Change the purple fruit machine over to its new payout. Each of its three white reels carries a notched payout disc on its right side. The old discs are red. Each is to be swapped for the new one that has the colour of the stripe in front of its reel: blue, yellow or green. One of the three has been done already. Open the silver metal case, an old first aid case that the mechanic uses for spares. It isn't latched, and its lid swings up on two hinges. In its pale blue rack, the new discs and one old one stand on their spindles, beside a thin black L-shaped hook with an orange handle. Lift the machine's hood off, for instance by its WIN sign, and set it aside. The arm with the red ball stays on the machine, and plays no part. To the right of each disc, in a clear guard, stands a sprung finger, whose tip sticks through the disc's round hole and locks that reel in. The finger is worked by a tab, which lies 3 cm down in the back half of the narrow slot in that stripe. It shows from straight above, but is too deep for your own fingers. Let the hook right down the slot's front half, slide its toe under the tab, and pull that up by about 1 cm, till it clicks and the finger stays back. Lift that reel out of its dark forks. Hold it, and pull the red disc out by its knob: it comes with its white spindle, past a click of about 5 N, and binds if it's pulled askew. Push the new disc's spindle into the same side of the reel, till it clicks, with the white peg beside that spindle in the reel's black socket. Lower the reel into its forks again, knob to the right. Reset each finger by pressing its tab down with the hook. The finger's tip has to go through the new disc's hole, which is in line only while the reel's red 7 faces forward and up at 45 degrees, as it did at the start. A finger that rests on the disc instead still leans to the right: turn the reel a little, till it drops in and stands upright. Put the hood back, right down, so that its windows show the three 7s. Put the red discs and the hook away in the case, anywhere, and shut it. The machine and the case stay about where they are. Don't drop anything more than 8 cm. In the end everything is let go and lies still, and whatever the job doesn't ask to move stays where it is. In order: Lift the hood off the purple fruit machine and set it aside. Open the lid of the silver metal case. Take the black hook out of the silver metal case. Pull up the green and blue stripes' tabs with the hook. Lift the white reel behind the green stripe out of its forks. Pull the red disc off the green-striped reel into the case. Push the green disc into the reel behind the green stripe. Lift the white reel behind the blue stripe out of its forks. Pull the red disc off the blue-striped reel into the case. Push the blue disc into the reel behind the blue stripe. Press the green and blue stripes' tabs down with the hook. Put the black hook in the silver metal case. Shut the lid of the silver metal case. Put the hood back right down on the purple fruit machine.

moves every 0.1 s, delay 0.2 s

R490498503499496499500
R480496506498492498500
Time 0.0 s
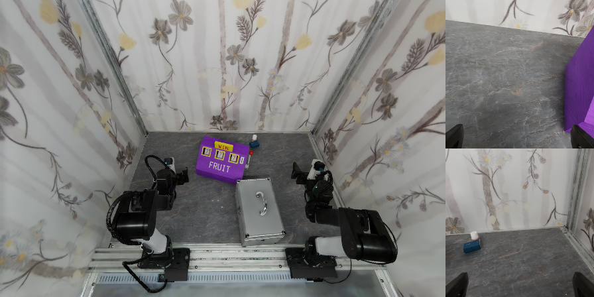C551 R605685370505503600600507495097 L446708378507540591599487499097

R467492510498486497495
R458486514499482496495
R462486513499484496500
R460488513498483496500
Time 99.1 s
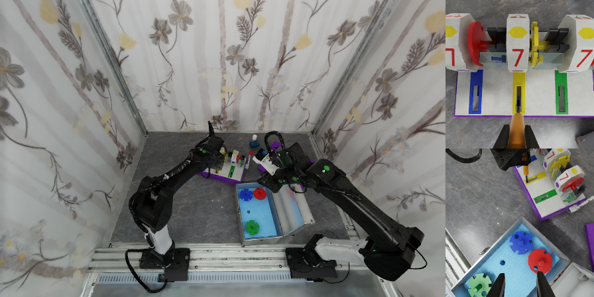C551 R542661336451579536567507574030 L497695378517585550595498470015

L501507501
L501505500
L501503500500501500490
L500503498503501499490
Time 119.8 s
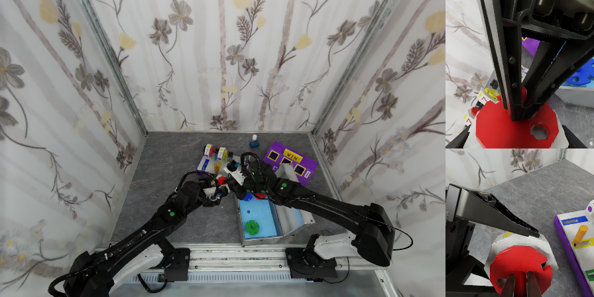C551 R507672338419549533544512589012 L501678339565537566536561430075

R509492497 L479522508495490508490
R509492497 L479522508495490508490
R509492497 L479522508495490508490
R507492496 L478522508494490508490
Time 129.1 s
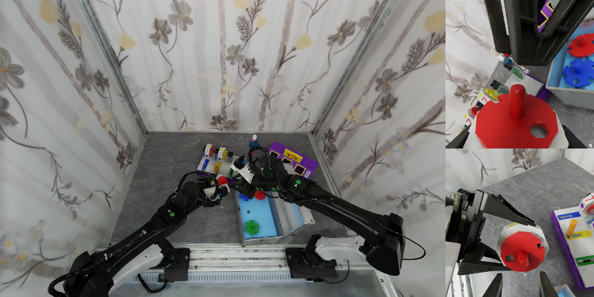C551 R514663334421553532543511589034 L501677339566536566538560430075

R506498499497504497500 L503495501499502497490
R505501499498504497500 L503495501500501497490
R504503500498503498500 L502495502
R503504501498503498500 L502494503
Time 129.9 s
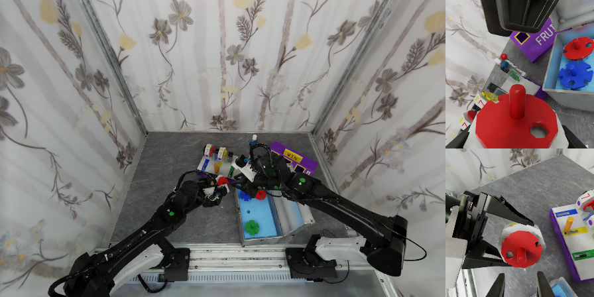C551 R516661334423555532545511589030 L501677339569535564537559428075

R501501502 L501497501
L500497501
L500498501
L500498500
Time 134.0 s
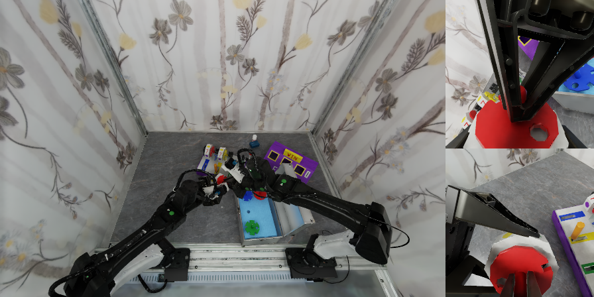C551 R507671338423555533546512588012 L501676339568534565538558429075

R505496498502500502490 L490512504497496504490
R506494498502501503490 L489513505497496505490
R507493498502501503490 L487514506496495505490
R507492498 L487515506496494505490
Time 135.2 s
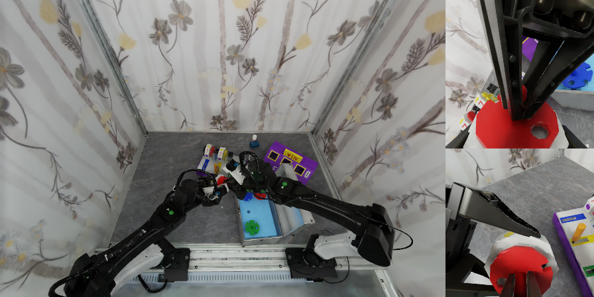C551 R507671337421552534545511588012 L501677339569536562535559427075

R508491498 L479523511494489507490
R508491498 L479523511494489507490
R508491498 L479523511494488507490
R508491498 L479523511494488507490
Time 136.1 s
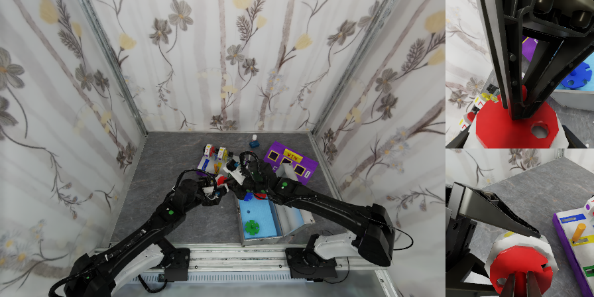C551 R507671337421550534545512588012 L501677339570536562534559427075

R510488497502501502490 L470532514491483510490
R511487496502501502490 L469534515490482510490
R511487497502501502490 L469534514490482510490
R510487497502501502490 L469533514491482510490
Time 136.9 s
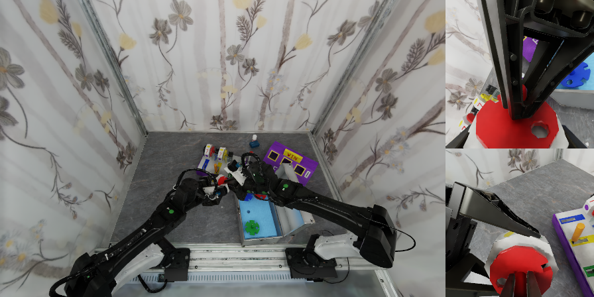C551 R508671337420549535546512588012 L502677339570537561532560426075

R510487497 L468533515490481510490
R510487497 L468533515490481510490
R508489498501500499490 L473528512492484507490
R506491498500500498490 L478523510494487504490
R504492499499500497490 L482519509495488503490
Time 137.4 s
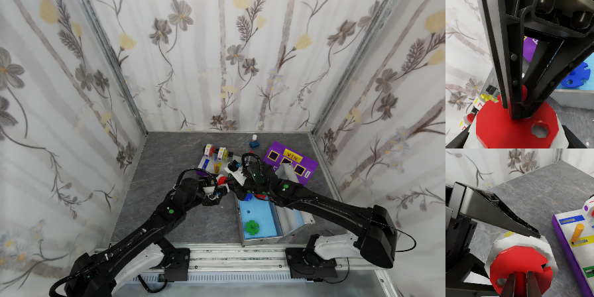C551 R508671337420549536546512588012 L502677339570537561532560426075

R503493500499500496490 L485515507496490501490
R502495500499500496490 L487515507496490501490
R501498501499499496490 L489514506496491501490
R501499501499499496490 L491513505497492501490
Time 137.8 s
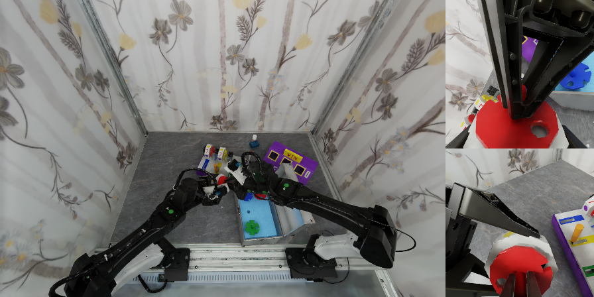C551 R508670337421550535546512588012 L502676339570536561533559427075

R500500501499499496490 L493511505498494500490
R501500500499499496490 L494510504498495500490
R500501501499499496490 L496508503499496500490
R500502501499499496490 L499505502500497499490
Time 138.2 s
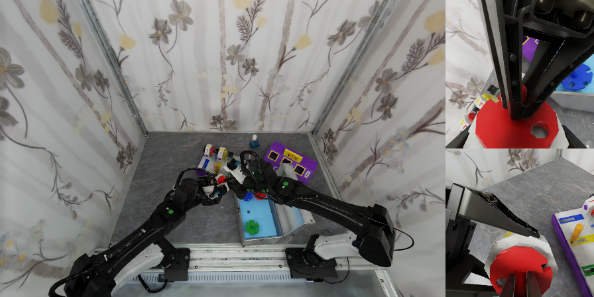C551 R507670337421551535546512588012 L501676339570536562535558427075

R500502501499499496490 L499504501
R500502500499499497490 L499504502
R501502500499499497490 L499504501
R501502500 L499504501
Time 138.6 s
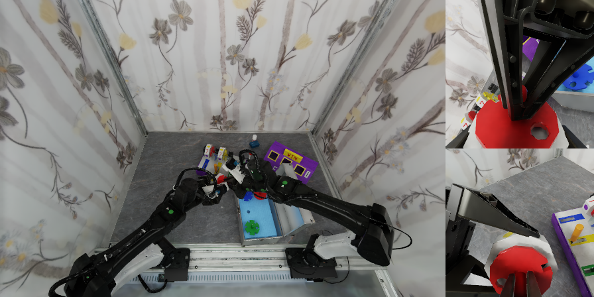C551 R507670338422552534546512588012 L501676339569536563537558427075

R501502499499499497490 L499504501
R501502499 L499504501
R501502499 L499504501
L499503501
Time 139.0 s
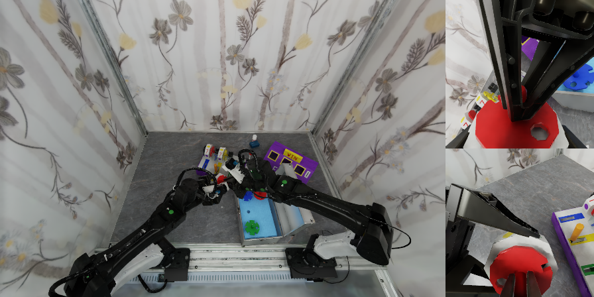C551 R507670338423553534546511588012 L501676339569536563537558427075

L498502502
L498501502
L498501502
hold
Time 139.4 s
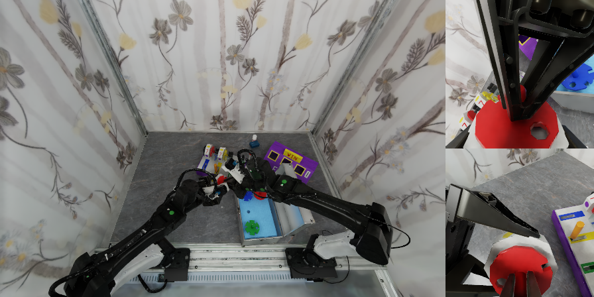C551 R507671338423555533546511588012 L501677339569535564537558427075

hold
R500499500500501500523
R500500500500501500523
R500499500500500501519
R498496501 L502502498
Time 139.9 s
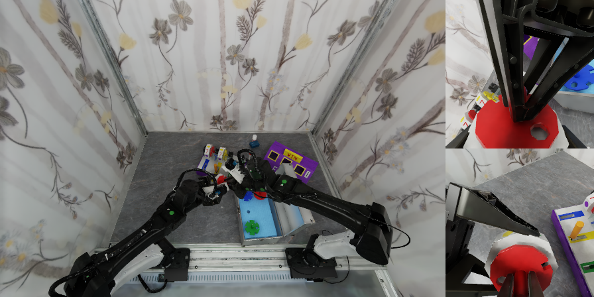C551 R507671338424555533546511588024 L501676340568535565538558428075

R498496501 L503502497
R498496502 L502502497
R498496502 L502502498
R498496502 L501502498
R499497501 L502501498
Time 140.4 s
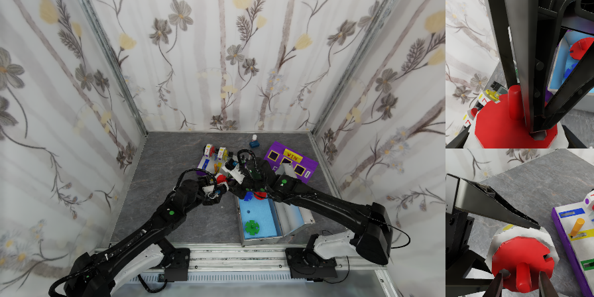C551 R508671338424556533546511588034 L501676340567535566539559429075

L501501498
L501501498
L501501499
hold
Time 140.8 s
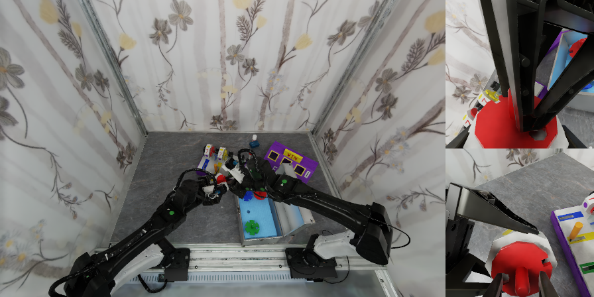C551 R507670338423554534546511588034 L501676340567535565539559429075

R501502499
R501502499
R501502499
hold
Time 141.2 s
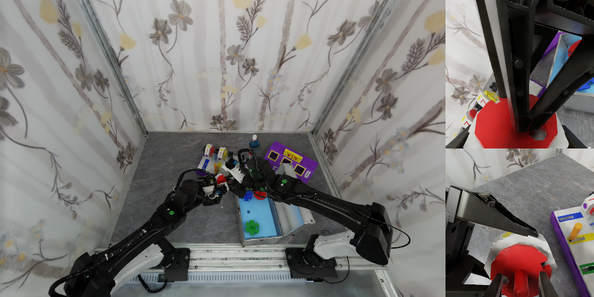C551 R507670338423554534546510588034 L501676340568535565538558428075

hold
hold
hold
R504494497
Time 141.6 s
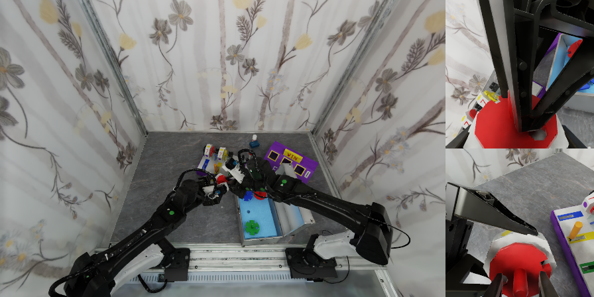C551 R507671338423554534546511588034 L501677340568535565538558428075

R509489496
R513485494
R516483493
R516483492
R515485492
R510488494
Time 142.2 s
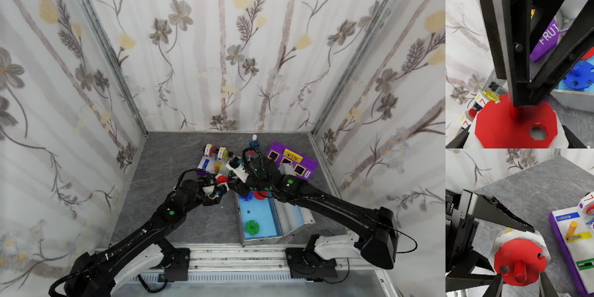C551 R511666337423553535547511588034 L501677340568536564538558428075

R505490496
R502492498
R501493499
R500492499
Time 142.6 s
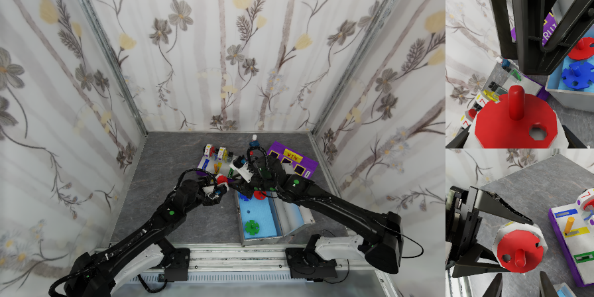C551 R514665336423554534547512587034 L501677340568536564538558428075

R500493500
R500496500
hold
hold
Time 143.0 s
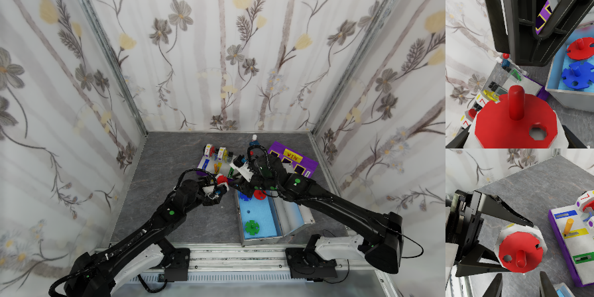C551 R514663336423554534546511588034 L501677340568536564538558428075

hold
R502498499500500500495 L500499500501501500490
R504497498500500500495 L501499499
R507495497 L502498499
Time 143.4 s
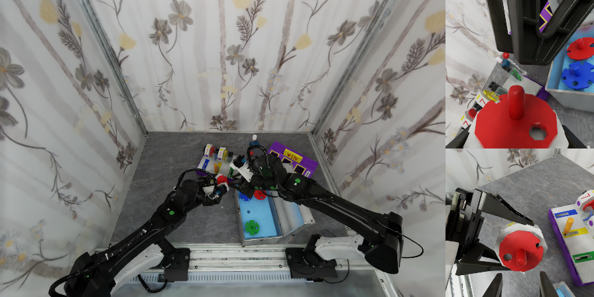C551 R514664335423555534546511588033 L501677340568536564538558428075

R508494496 L502498499502500499490
R508494496500500501500 L502497499
R505497497 L501497500
R503500499 L500498500
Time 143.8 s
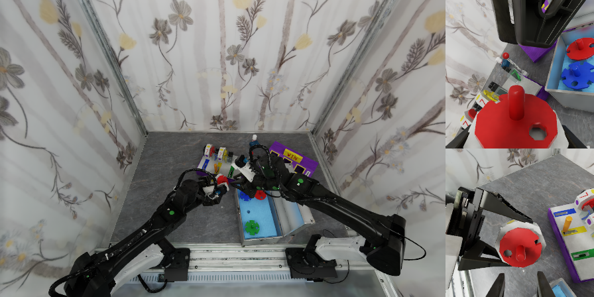C551 R516662335423555534546511588030 L501677339568536564538558428075

R501502499 L500497501
R501503499 L500497501
R501502500 L500498501
R501502500
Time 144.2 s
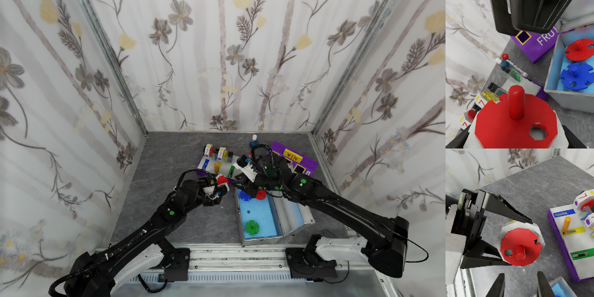C551 R517661334423554534546511588030 L502677339568535564538558428075

R500502500
R500502499
R500502499
R500502499
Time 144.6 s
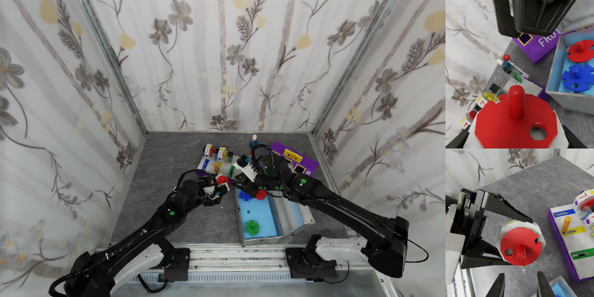C551 R517661334423554534546511588030 L502676339568534565538559429075

R500502499
R500502499
hold
R500502500
R500502500
R501502500
R500502500
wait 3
R494506504499501500500
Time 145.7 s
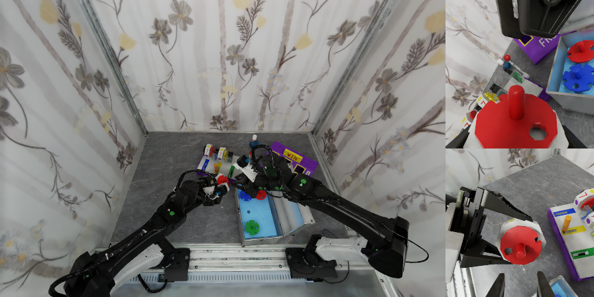C551 R517662334423554533546511588030 L502676339568534565539559429075

R487512506497502499500
R482516509497502499500
R480517510497502498500
R482512510498502500500
R484505509
R486501509
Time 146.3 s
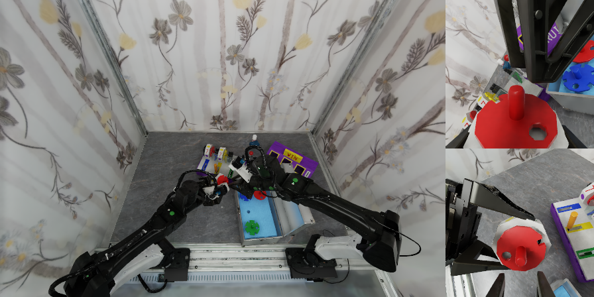C551 R513667335425558531547514587030 L502676339568534565539559429075

R486501508
R487502507
R487504507500502501500
R488505506
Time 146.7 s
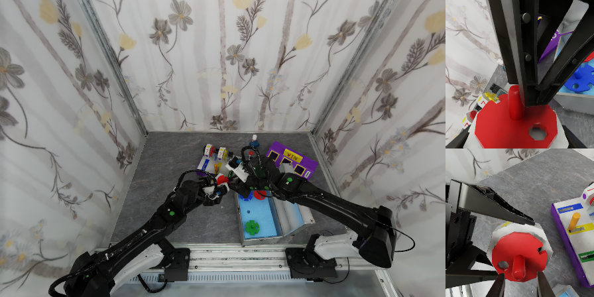C551 R510669337425558532547514587030 L502676339568534565539559429075

R489504506
R491501505
R493499505
R494498504
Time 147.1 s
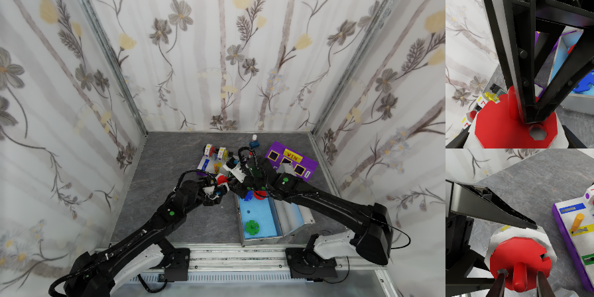C551 R509671337425558532548514587030 L502676339568534565539559429075

R494499504
R495498503
R496497503
R498495502
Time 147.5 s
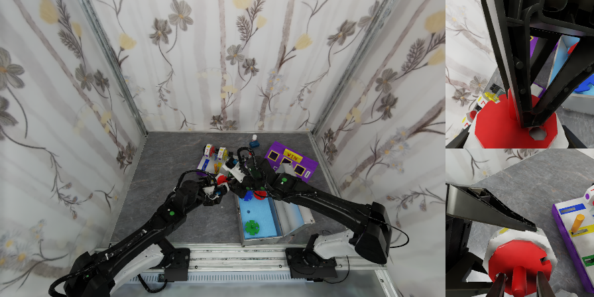C551 R508672338425558532549515586030 L501676340568534565539559429075

R498495502
R499496501
R499498500
hold
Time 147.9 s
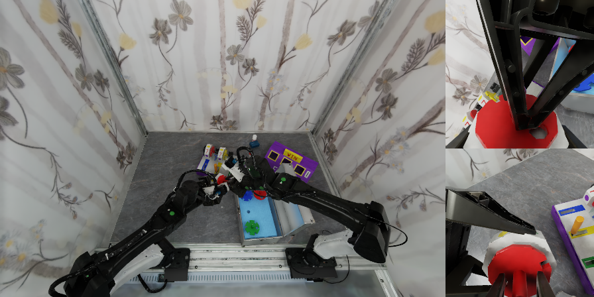C551 R507671339425557533549515586030 L501676340568534565539559429075

R500500500500499500470
R500500500500499500470
R501500500500500500488
R501500501500500500488
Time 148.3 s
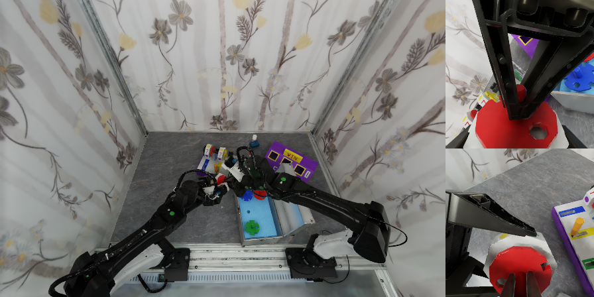C551 R507671338425557533549515586012 L501676340568534565539559429075

R501500501500500500488
L499501500
R502500500 L498502501499499501490
R502499499501500500490 L496505501499499502490
R503498499501500501490 L494507502498498503490
R503498498 L491510503497497504490
R504497498502500502490 L490512504497496505490
R505496497502500503490 L488515505496495506490
R506496497502500503490 L487517505495495506490
R506495496502500503490 L488516505495495506490
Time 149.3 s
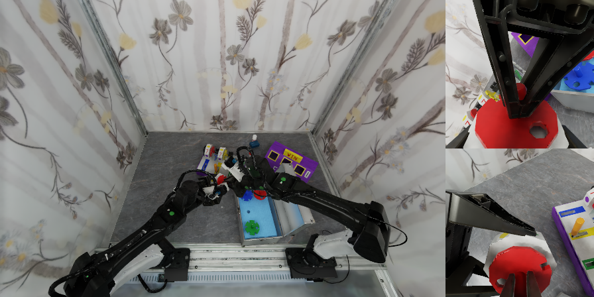C551 R507671338424557533548515586012 L501677340567534565539559429075

R507494496502500503490 L486518505495494507490
R508493496502501503490 L484519506495493507490
R508492496502501503490 L484520507494493507490
R508492495502501503490 L482521507494492508490
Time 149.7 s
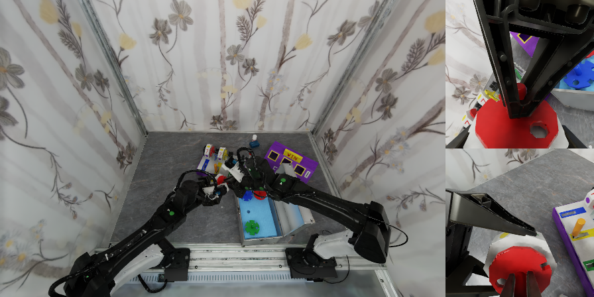C551 R507671338424556533548515587012 L501677340567535565538559429075

R508491495503500503490 L480523508493491508490
R508491495502500503490 L480523509493491508490
R508491495502500503490 L480523509493490508490
R508491496502501503490 L480523509493490508490
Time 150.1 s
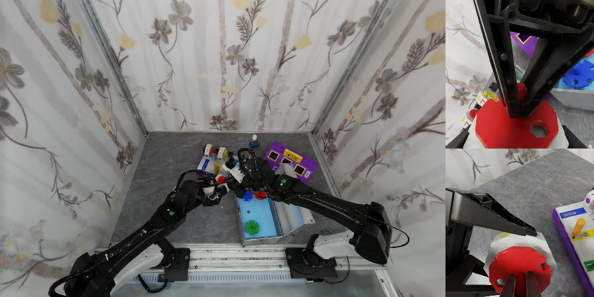C551 R507671338423555533548515587012 L501677339568535564537560429075

R508491496502501502490 L480523509493490508490
R508491496 L480523509493490508490
R508491496 L480523509493489508490
R508491496 L480523509493489508490
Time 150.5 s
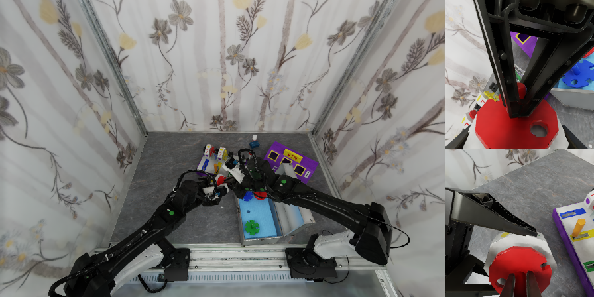C551 R507671338423555533548515587012 L501677339568535564536560429075

R508490495 L480523509493489508490
R508490495502500503490 L479525510492488509490
R509490495502500504490 L477527511491487510490
R510489494503501504490 L475528511491486511490
R510488495503501504490 L473530512491485511490
R511487495503501504490 L472530513491485511490
R510486495503501504490 L470532514490484511490
R510486495502501504490 L470532513490484511490
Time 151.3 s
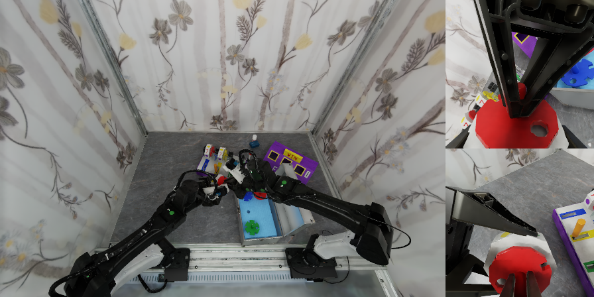C551 R507672338423554534548514587012 L501678339568536564535560428075

R510486495502501504490 L470531513490483511490
R510485495502501504490 L470531514490483511490
R510485495502501504490 L469531514490483511490
R510486495502501503490 L469531514490483511490
R509486495502501503490 L469531513490483511490
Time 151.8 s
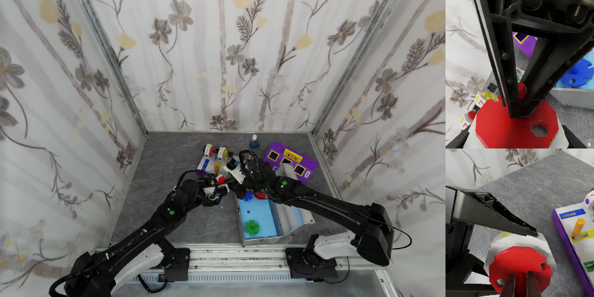C551 R508672338423553534548514587012 L501678339568537563534560428075

R510486495502501503490 L469532513490483511490
R510486495502501503490 L469532514490483511490
R508488496501500502490 L474526511492486508490
R506489497500500501490 L479521509494488506490
R504491498500500500490 L483516507495490504490
R503491498500500499490 L486512506496491502490
R503493499 L488511506496492502490
R502496499499500498490 L491511505496493501490
R501497500 L493510504496494501490
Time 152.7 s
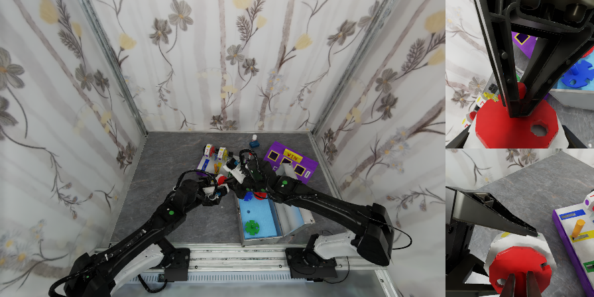C551 R508671338423554534548514587012 L501677339569536563535560428075

R501498500499500498490 L494508504497495501490
R501499500 L495507503498495501490
R500499500499500498490 L497505503499496500490
R500500500 L499503502499497499490
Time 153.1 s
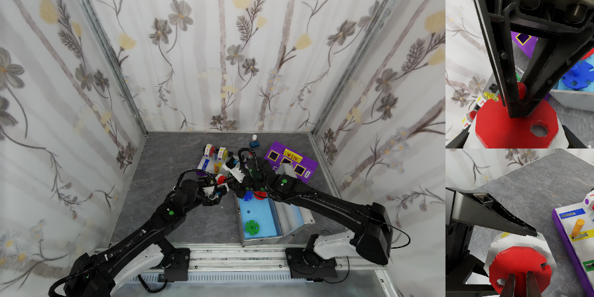C551 R507671338423555533548514587012 L501676339568535564536560428075

L499502501
L500502501
L500502501
L499502501
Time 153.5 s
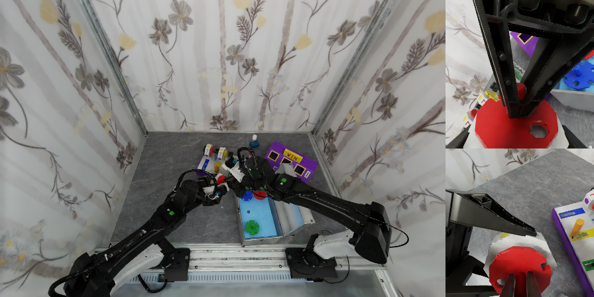C551 R507671338424556533548514586012 L501676340567535565538559429075

L499502501
L499502501
L499502501
L499502501
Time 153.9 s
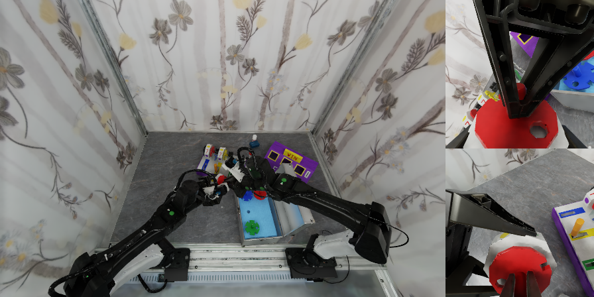C551 R507670338424556533548514586012 L501676339568535565538559429075

L499502501
L499502501
L499502501
L499502501
L499502501
L499502501
L499502501
L499502501
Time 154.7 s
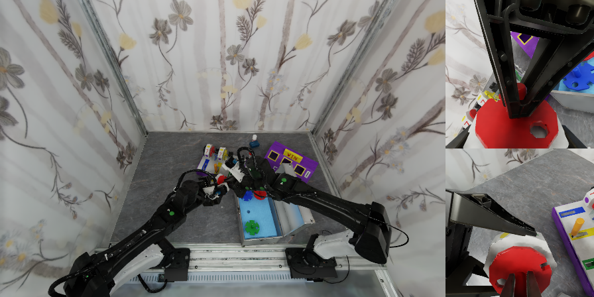C551 R507671338424556533548514586012 L501676339568535565539559429075

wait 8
R499500500500500500523
R499500500500500500523
R499500500500500500519
L502497498
L504494498501503498490
L504494497501503498490
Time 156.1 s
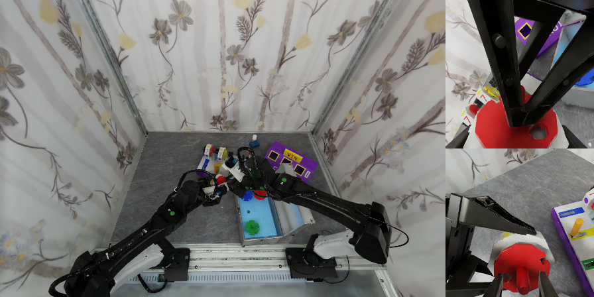C551 R507670338424556533548514586034 L500678340565537566539559429075

L503494498501503498490
L503494498501503498490
L503494498502503499490
L502494499
L501494500
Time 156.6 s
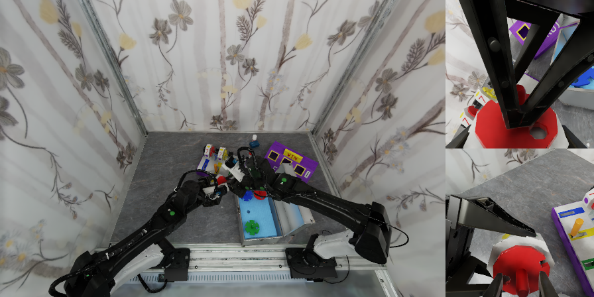C551 R507670338424556533548514586034 L501678340566537565538558428075

L500495501
L500496501
L500496502
L501497501
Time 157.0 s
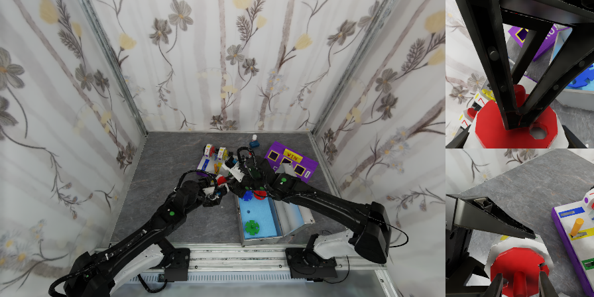C551 R507671338424556533548514586034 L501678339567536565538559428075

L500497501
L500498501
hold
hold
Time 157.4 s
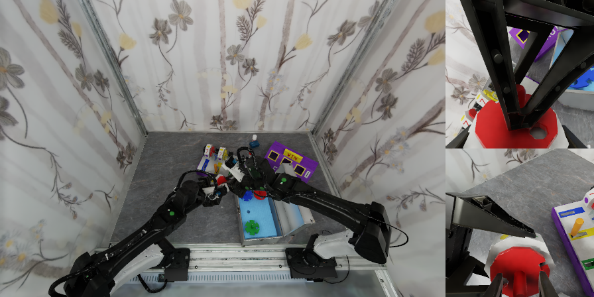C551 R507671338424556533548514586034 L501677339567535565537559429075

R505495498
R509491496
R514486494
R517480492
R518476492
R517476492
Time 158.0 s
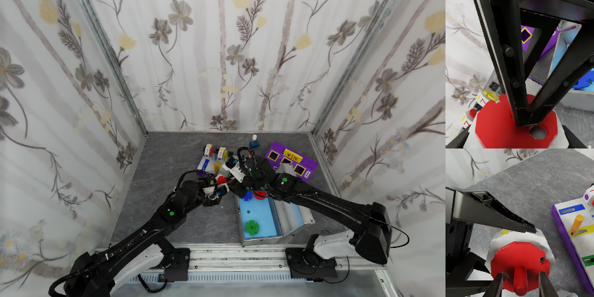C551 R509670337425558533549514586034 L501677339567535565538559429075

R512485492
R508493493
R505497494
R504497495
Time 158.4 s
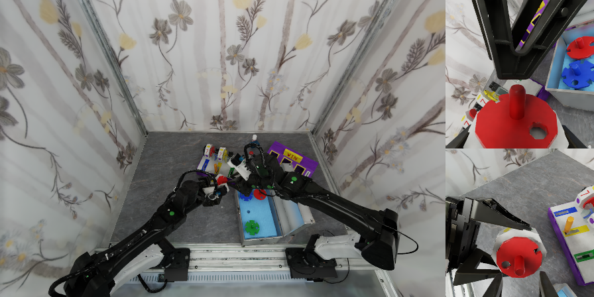C551 R512664337425556534550514586034 L501677339567535565538559429075

R504496496
R503495497
R502496498
R501498499
